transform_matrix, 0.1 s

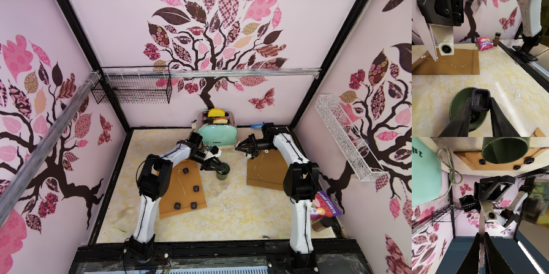R 445 -75 221, -12 98 -16, -99 -13 -6, 9. L 387 8 127, -19 -91 -36, -98 17 8, 30. Camera -85 39 907, 65 5 -76, 8 -100 0
right matrix: 0.081 -0.989 -0.120 0.445 -0.146 -0.131 0.980 -0.075 -0.986 -0.062 -0.155 0.221; gripper: 0.009
left matrix: 0.013 -0.982 -0.190 0.387 -0.366 0.173 -0.915 0.008 0.931 0.081 -0.357 0.127; gripper: 0.030

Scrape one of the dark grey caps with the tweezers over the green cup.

right matrix: -0.008 -0.998 -0.057 0.455 -0.172 -0.055 0.984 -0.109 -0.985 0.017 -0.171 0.212; gripper: 0.000
left matrix: 0.056 -0.993 -0.106 0.396 -0.362 0.079 -0.929 0.010 0.930 0.091 -0.355 0.130; gripper: 0.020
